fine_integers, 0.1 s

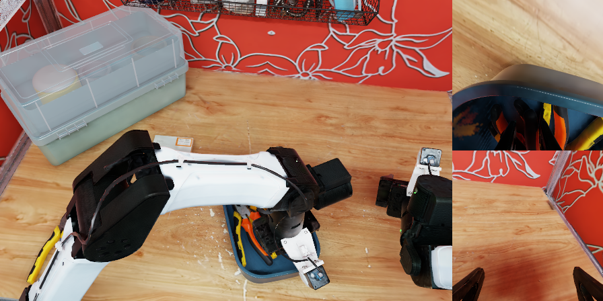R 356 -341 99, 88 -31 -37, -24 -95 21, 95. L 215 -80 48, 7 -10 -99, -53 84 -12, 27. Camera -109 1 724, 62 7 -78, 13 -99 1
35605,-34122,9868,23608,-1283,15439,9524,21478,-7957,4774,-8671,29722,-1726,2666

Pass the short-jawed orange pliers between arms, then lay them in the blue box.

35607,-34120,9874,23609,-1293,15443,9522,21402,-7768,3206,-8595,29748,-1543,2696
